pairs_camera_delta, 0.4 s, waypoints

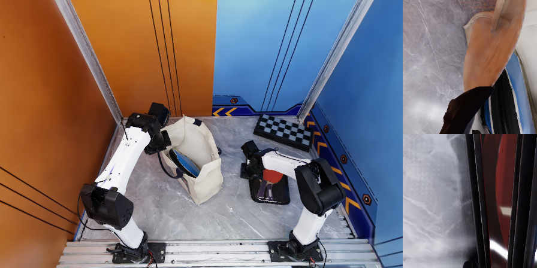R 229 214 952, -6 51 86, 98 17 -3, 0. L -174 61 798, -4 38 92, 93 -33 18, 5. Camera 879, -1 -65 -76

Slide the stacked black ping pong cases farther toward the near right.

R: position x=-20 y=-35 z=-40 rotation rx=-0.1 ry=+0.3 rz=+0.1 | L: position x=+0 y=+0 z=+0 rotation rx=-0.1 ry=+0.0 rz=+0.1 grip=-5
